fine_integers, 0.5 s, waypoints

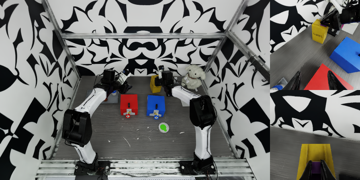R 593 -122 151, 85 19 -49, 21 -98 0, 14. L 460 107 221, 55 -65 -53, -76 -65 0, 46. Camera -128 72 892, 63 -1 -78, -1 -100 1
59345,-12168,15132,-26022,-2812,-15299,1405,46030,10662,22106,22143,-10224,12259,4601

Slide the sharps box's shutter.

59215,-12250,15029,-26100,-2745,-15207,1273,46025,10665,22122,22135,-10225,12247,4594
